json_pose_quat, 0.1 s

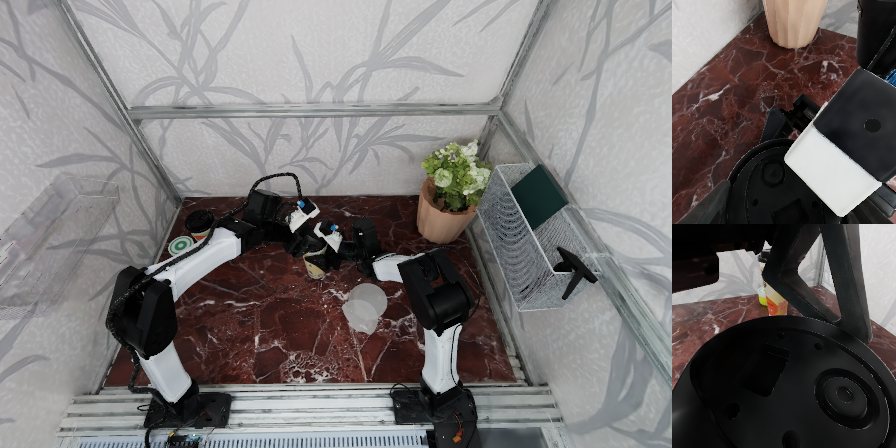R 401 -1 140, 30 91 -27, 95 -32 0, 80. L 401 2 204, 34 -73 -59, -90 -43 1, 74. Camera -124 -66 894, 63 0 -77, -2 -100 -1
{"right": {"position": [0.401, -0.001, 0.140], "rotation": [0.355, -0.647, -0.465, -0.489], "gripper": 0.080}, "left": {"position": [0.401, 0.002, 0.204], "rotation": [0.246, 0.757, -0.473, 0.378], "gripper": 0.074}}

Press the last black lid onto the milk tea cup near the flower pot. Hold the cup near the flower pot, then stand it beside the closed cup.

{"right": {"position": [0.401, -0.001, 0.133], "gripper": 0.078}, "left": {"position": [0.401, 0.000, 0.198], "rotation": [0.247, 0.756, -0.473, 0.378], "gripper": 0.073}}
